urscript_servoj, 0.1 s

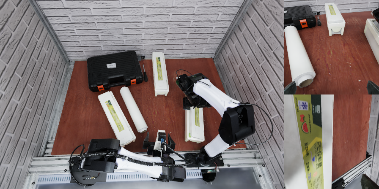R joints 19 95 75 -82 27 31, 258 -298 131, -4 -50 -87, -15 -85 50, 97. L joints -99 113 78 -65 -70 -98, 102 -54 140, 93 -10 -34, -11 -99 -2, 97. Camera -98 44 878, 51 -3 -86, -4 -100 1
servoj([0.3372, 1.6561, 1.3051, -1.4372, 0.4787, 0.5467]) # right
rq_move(2) # right
servoj([-1.7260, 1.9647, 1.3695, -1.1283, -1.2276, -1.7171]) # left
rq_move(1) # left

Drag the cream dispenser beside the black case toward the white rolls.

servoj([0.2337, 1.5614, 1.3350, -1.4934, 0.5129, 0.4111]) # right
rq_move(0) # right
